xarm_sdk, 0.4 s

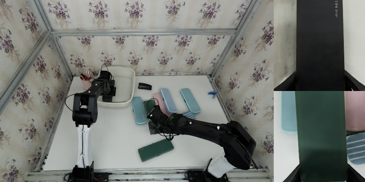R 258 -63 72, 45 9 -89, 17 -98 -1, 69. L 558 256 20, 46 0 -89, -5 -100 -2, 68. Camera -147 67 878, 64 -2 -77, -2 -100 1
right.set_servo_cartesian([258.0, -63.4, 71.8, -179.1, -27.4, 9.5])
right.set_gripper_position(666)
left.set_servo_cartesian([558.0, 255.8, 20.0, -178.6, -27.1, -3.7])
left.set_gripper_position(660)

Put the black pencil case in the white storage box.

right.set_servo_cartesian([224.9, 20.8, 119.2, -180.0, -26.5, 26.5])
right.set_gripper_position(265)
left.set_servo_cartesian([565.4, 254.0, 19.4, -179.8, -29.0, -4.5])
left.set_gripper_position(797)
